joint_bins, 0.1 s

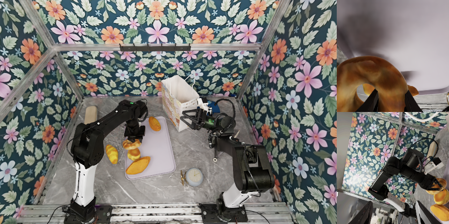R joints 3 92 42 79 -71 102, 341 -129 296, 24 96 14, 29 7 -96, 61. L joints -27 122 104 -78 8 -28, 331 109 86, -18 -6 -98, 3 -100 6, 31. Camera -124 -52 893, 63 -1 -77, -1 -100 0

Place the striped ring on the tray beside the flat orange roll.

128 128 128 128 128 128 163 118 125 124 134 122 119 69
